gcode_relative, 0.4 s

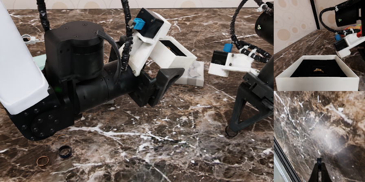R 195 -170 30, -21 51 -83, 59 -61 -53, 6. L 274 -41 111, 63 -76 -12, -77 -60 -22, 69. Camera -146 9 397, 76 0 -65, 0 -100 -1

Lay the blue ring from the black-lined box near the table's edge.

T1 G91 G1 X-0.2 Y-0.2 Z0.3 A0.1 B-0.2 C0.0 S0.0
T2 G91 G1 X0.0 Y0.0 Z0.0 A0.0 B0.0 C0.0 S64.9
